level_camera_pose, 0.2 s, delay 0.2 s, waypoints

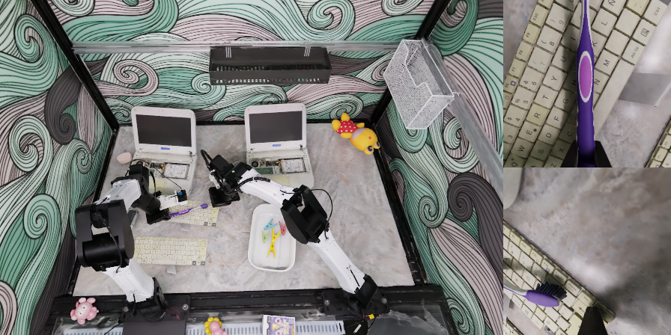R -117 971 452, -42 91 -4, 84 40 37, 0. L -287 957 399, 28 96 4, 34 -6 -94, 13. Camera 987, 1 84 53, 100 -1 0
R471743363458591496584540537000 L428739350528596504534494406013

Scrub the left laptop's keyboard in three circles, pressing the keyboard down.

R473746362462592494586537535000 L431740350523597501516498401011
